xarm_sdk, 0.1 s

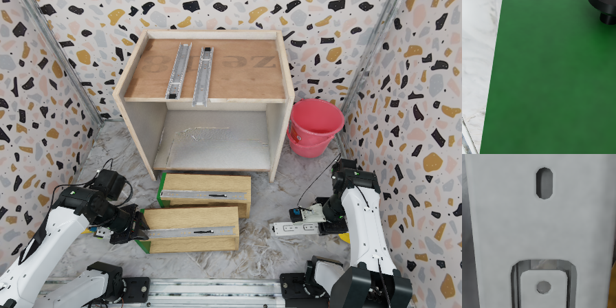R 134 -320 142, -2 11 -99, 100 2 -2, 39. L 125 202 146, 1 -42 -91, 100 2 1, 23. Camera -160 -49 878, 62 -1 -79, -2 -100 0
right.set_servo_cartesian([133.8, -319.8, 141.7, -178.9, -6.1, 90.9])
right.set_gripper_position(367)
left.set_servo_cartesian([125.4, 202.0, 145.6, 179.6, 25.0, 90.9])
left.set_gripper_position(212)

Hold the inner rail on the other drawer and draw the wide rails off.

right.set_servo_cartesian([136.0, -320.2, 145.2, -179.6, -6.0, 90.8])
right.set_gripper_position(0)
left.set_servo_cartesian([125.4, 202.0, 145.7, 179.4, 25.0, 90.8])
left.set_gripper_position(0)
